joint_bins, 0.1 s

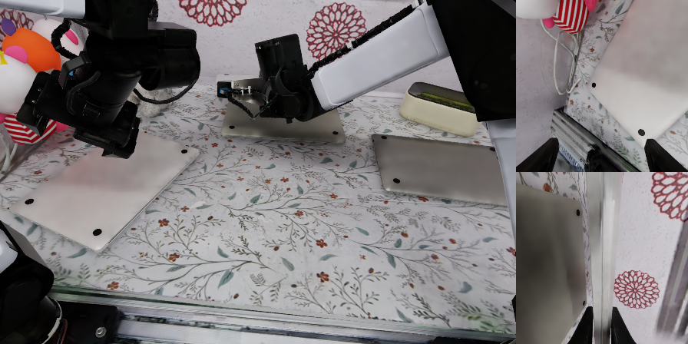R joints 42 125 82 19 32 -75, 494 28 133, 93 13 -33, 33 2 94, 16. L joints -36 77 61 -87 -39 -50, 196 297 174, 24 61 -75, 25 -79 -56, 81. Camera -149 22 431, 76 3 -65, 7 -100 4

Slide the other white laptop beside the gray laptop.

132 121 118 126 133 131 0 128 128 128 128 128 128 225
